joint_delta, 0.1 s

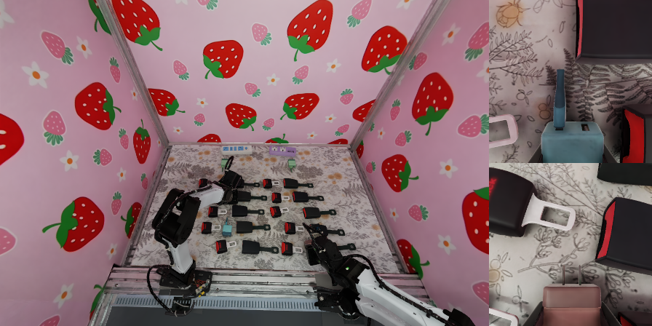R joints 45 48 12 -19 16 21, 182 -190 23, 59 19 -79, 31 -95 0, 39. L joints -21 103 58 -24 -10 -25, 365 201 19, 39 5 -92, 11 -99 0, 39. Camera -108 49 903, 62 9 -78, 13 -99 -1

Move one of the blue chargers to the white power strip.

R499498510489499499489 L500495504491500500489
